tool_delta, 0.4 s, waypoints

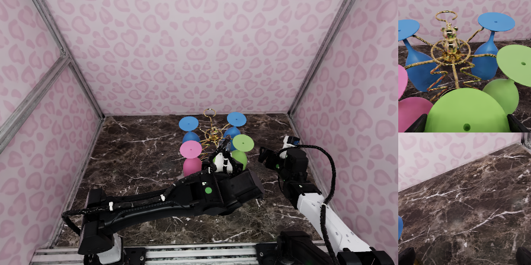R 308 678 451, -3 45 89, 93 33 -14, 94. L 74 549 333, 7 41 91, 100 -1 -7, 74. Camera 858, 0 77 64, 100 0 0

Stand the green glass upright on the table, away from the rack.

R521478469513495515500 L530495499497495495488
